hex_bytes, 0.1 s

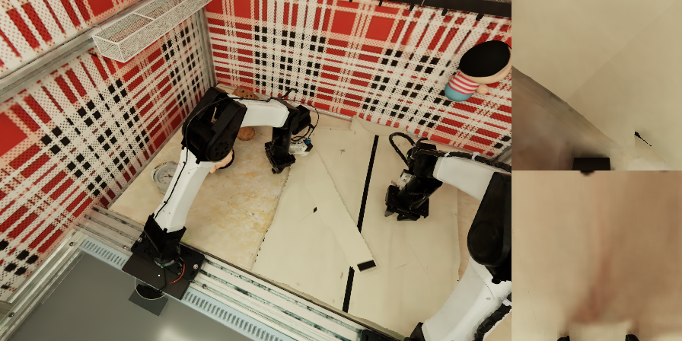R 406 674 343, 0 100 0, 92 0 -40, 33. L 73 687 529, -1 100 0, 38 0 -93, 17. Camera 700, 0 80 60, 100 0 0

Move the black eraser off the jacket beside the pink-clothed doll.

7FD8028138037F2809FFF8087FD7FE800800800E8A
